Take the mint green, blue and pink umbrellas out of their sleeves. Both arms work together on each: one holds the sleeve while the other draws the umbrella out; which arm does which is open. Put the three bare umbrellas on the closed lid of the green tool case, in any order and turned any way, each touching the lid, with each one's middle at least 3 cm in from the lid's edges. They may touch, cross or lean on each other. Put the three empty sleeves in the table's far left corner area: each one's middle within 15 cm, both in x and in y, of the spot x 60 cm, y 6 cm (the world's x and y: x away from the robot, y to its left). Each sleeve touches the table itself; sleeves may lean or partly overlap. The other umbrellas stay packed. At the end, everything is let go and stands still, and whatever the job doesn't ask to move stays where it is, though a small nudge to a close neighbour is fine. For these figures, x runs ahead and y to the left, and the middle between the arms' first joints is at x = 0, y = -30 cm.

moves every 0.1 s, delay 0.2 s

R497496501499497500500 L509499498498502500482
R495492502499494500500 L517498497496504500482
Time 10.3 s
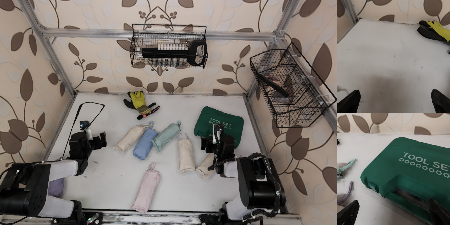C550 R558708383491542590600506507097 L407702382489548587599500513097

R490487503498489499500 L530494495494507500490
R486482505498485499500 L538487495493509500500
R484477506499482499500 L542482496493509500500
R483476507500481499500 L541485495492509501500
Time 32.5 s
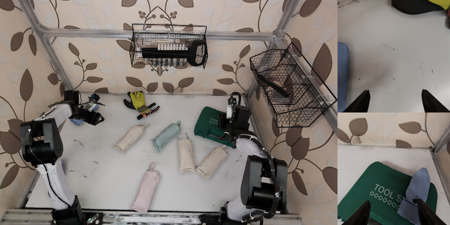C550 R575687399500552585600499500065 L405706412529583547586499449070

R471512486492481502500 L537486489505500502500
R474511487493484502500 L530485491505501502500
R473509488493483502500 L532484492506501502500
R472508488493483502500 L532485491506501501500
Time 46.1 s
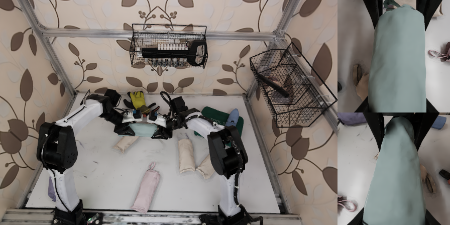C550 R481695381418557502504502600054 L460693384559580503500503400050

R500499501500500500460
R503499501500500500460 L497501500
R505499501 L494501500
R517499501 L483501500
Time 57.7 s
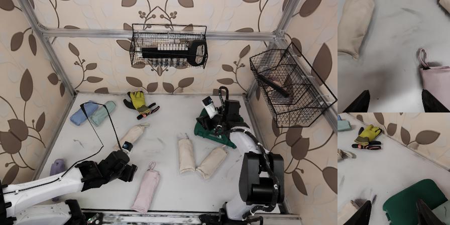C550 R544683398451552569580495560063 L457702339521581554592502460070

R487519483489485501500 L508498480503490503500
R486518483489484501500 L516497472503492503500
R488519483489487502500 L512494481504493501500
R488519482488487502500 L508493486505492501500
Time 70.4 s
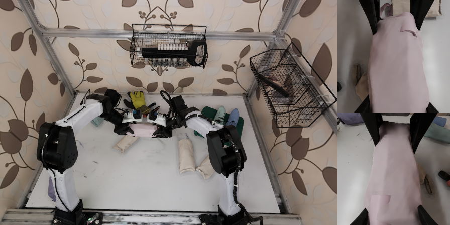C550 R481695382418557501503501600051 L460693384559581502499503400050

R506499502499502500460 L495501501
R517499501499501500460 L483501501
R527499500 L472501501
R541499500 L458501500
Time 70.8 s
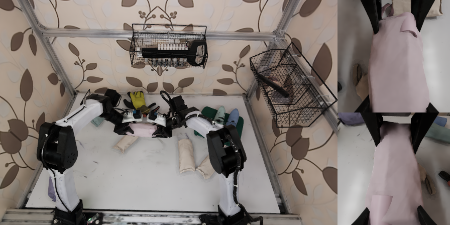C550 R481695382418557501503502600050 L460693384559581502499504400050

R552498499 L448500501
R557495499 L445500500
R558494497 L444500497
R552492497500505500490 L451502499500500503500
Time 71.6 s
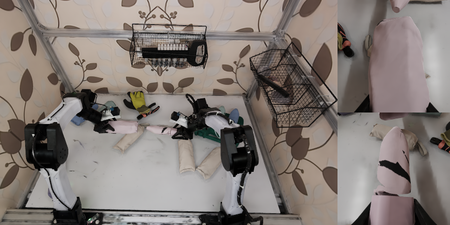C550 R508700383421561505515510598050 L436692387561579508508505400050

R516473521511524503490 L492511512497487503500
R518473527511526503490 L491513513497485502500
R520474528511527503490 L490514514496484502500
R520473529512527503490 L489514515497483502500
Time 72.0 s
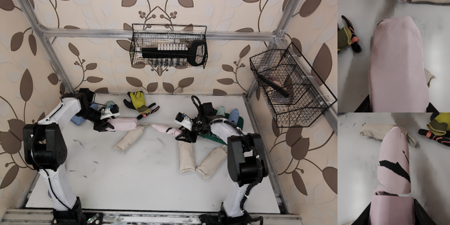C550 R514700381425562520534511593050 L435692390560579514517505402050

R521472529512528502490 L488513517497482503500
R521471530513528502490 L488513516497482503500
R522469531514528501490 L488513518498482503500
R523468531514529501490 L488513518498482503500
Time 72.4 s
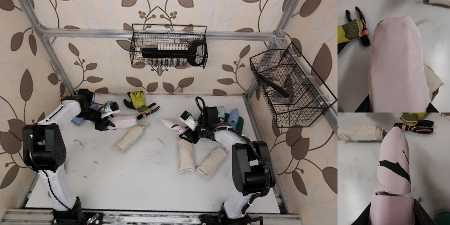C550 R521700384434564539559511580050 L433694394557579522532504405050

R523468530514529500490 L488513518498482503500
R523467530514529500490 L488513519498482503500
R523466530515529500490 L488513519498482503500
R522465529515528500490 L488513519499482503500
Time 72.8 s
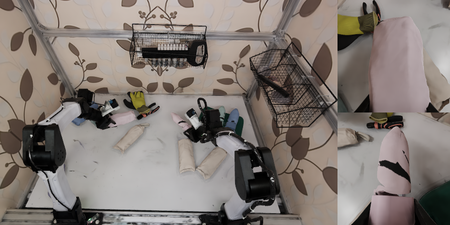C550 R529700388451567556580508560050 L431695399552579531547503412050

R523465528515529500490 L489514519499482503500
R523464528515529499490 L490514519499482503500
R524463528516529499490 L490513519499482503500
R524462528516529499490 L490513520499482503500
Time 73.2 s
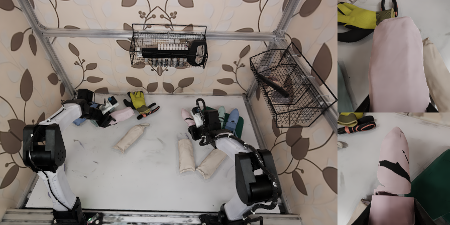C550 R536700391471568567593505536050 L428697404547580539562502421050

R526461529516530499490 L490515519498482503500
R526460530516531499490 L492517519498482503500
R526459532516531499490 L492520519498482503500
R525462531515531498490 L491522520498482503500
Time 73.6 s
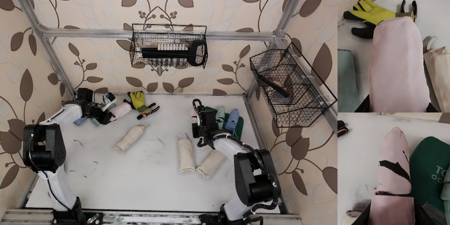C550 R542700392492569572600502510050 L425696408539579547574502433050

R526468528513531498490 L491525520497482504500
R524482523511527498490 L491532519496483504500
R521493520511523498490 L491538518496484504500
R515502517510516498490 L492545514496488504500
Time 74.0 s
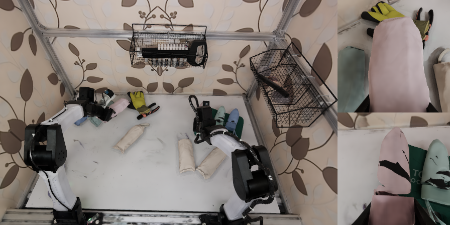C550 R548697397514566574598500482050 L424696413531579553584503446050

R509503517511510498490 L493548511497491504500
R505500516513506498490 L495549506497494504500
R503497516513504498490 L496546505497496504500
R502493517513503498490 L497540504498498504500
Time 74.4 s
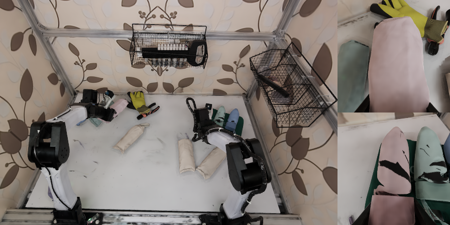C550 R552704397525567570595498469050 L422703416525579555590502456050

R501486517513502498490 L498532505498499504500
R501488515511502498490 L498531503498499504500
R501489513510502498490 L498532502498499504500
R501491513509502498490 L498534501497499504500
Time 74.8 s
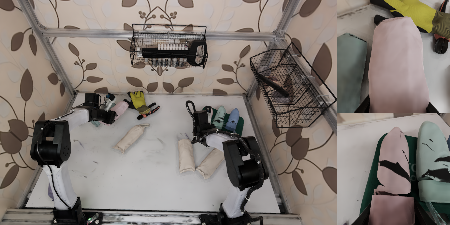C550 R553708398526565572594499467050 L422708416525579556590502457050

R501494511508502498490 L498537500496499504500
R501496510508501498490 L498537500496499504500
R501497509507501498490 L498535499496499504500
R501497508506501498490 L498532499496499504500
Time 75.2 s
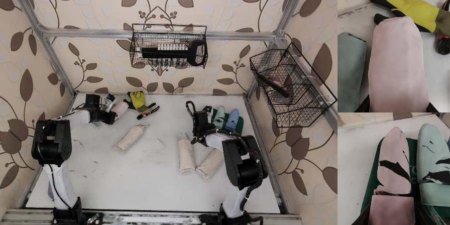C550 R553708399526563573594500466050 L422710417524579556591502458050

R501497507505501498490 L498528499497500504500
R501497506504500498490 L498527499497500504500
R501497506504500498490 L498527498496500504500
R501497506504500498490 L498527498496500504500
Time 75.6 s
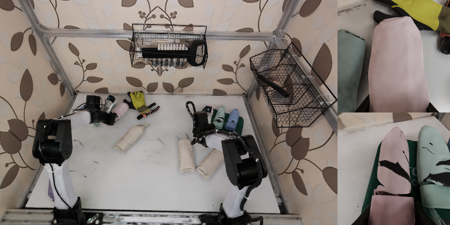C550 R553708400527561574594500466050 L422712417524579557591502458050

R501497505504500498490 L498524497496500504500
R501498503502500498490 L499515498498500503500
R501498502 L499504500
R500498501
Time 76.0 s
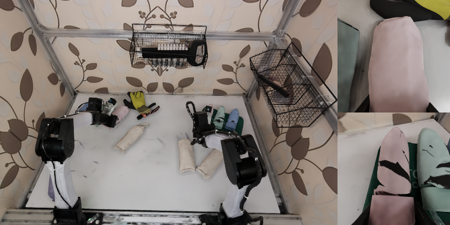C550 R553708401527559576594501466050 L422718416522581554591502458050

R500498501
R500498501
R500498501
R500498501
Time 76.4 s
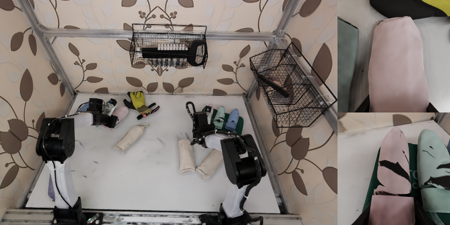C550 R553708401528559576594500466050 L421718417521581554591504458050

R500498501
R501498501
R500498501
R500498501
R500498501
R500498501
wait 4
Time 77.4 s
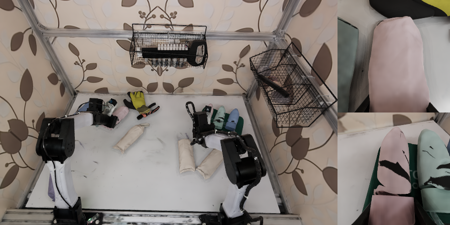C550 R553708401528559576594500466050 L421718417521581554591504458050

hold
hold
R500496501501500500514 L501497499500500500520
R500493500501500500512 L501494499500500500520
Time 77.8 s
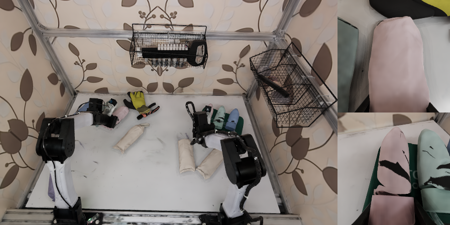C550 R553708401528559576594500466050 L421718417521581554591504458050

R500477499501500500511 L500478498500500500514
R499464496 L499463497
R496450485 L495445488
R492441474 L491427485
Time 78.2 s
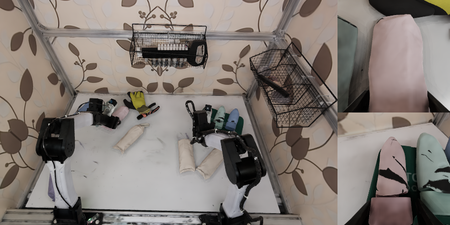C550 R553705402529558576594499465061 L421719416521582553591504458070

R488448459 L486425474504500500500
R487460449496500500500 L480434464503500500500
R491479452494501500500 L479456464
R496491459493501500500 L483476465
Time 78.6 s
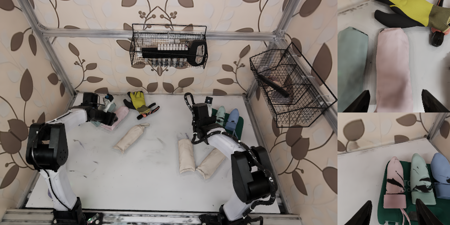C550 R549685397527554580594501467061 L420701411521581555591505458070

R502502473493502499500 L492492476496501499500
R505507482494502499500 L497498484496501499500
R504507487496501500500 L498497491
R503504490 L498493494
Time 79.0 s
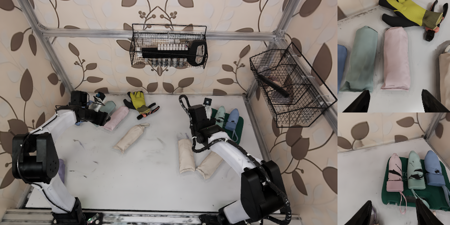C550 R546679388528555578594500466061 L415693403521581555591505458070

R502504491 L497492496
R502504491 L497492496
R501504492 L497492497
R501505494 L499492498
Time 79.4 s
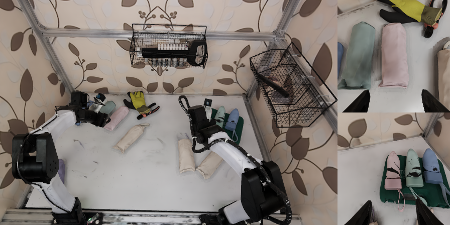C550 R547680387529556577594499465061 L415694402522582553591504458070

R500505497 L500495500
R499504498
R498502500
R498501500
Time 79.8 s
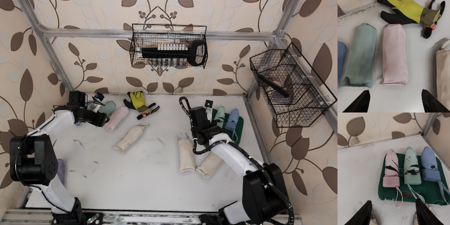C550 R548680385529557577594499465061 L415692401522581554591504458070

hold
hold
hold
hold
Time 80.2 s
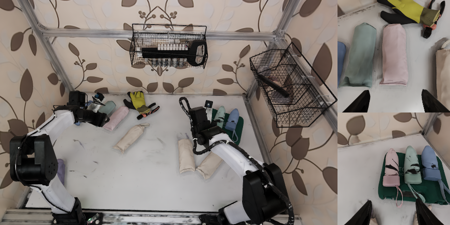C550 R547681385529558576594499466061 L415692401522581554591504458070

hold
hold
hold
hold
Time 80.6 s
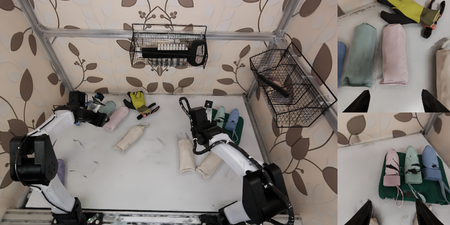C550 R547681385528558577594499466061 L415692401522581554591504458070

hold
hold
hold
hold
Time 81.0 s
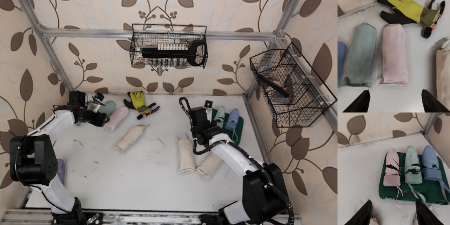C550 R547681385528558577594499466061 L415692401522581554591504458070

hold
hold
hold
hold
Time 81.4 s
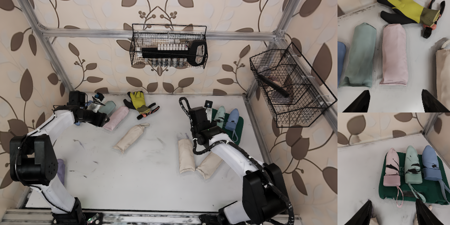C550 R547681385528558577594499466061 L415692401522581554591504458070

done
